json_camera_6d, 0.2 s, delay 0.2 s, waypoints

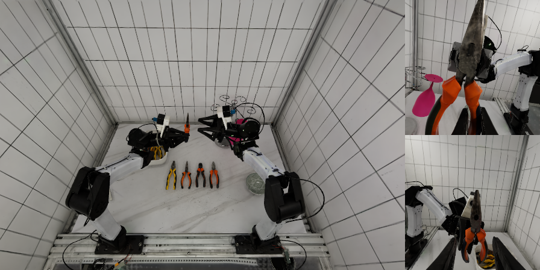R -4 -39 675, -98 -15 -13, 5 -79 61, 45. L -70 5 708, 98 -11 -14, -4 63 -78, 13. Camera 899, 0 -65 -76
{"right": {"position": [-0.004, -0.039, 0.675], "rotation": [0.195, -0.590, -0.784, 0.046, -0.793, 0.608], "gripper": 0.045}, "left": {"position": [-0.070, 0.005, 0.708], "rotation": [-0.176, -0.771, -0.612, -0.037, 0.627, -0.778], "gripper": 0.013}}

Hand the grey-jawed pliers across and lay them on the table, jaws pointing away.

{"right": {"position": [-0.026, -0.048, 0.671], "rotation": [0.201, -0.586, -0.785, 0.045, -0.795, 0.605], "gripper": 0.045}, "left": {"position": [-0.070, 0.005, 0.709], "rotation": [-0.175, -0.771, -0.612, -0.039, 0.626, -0.779], "gripper": 0.000}}
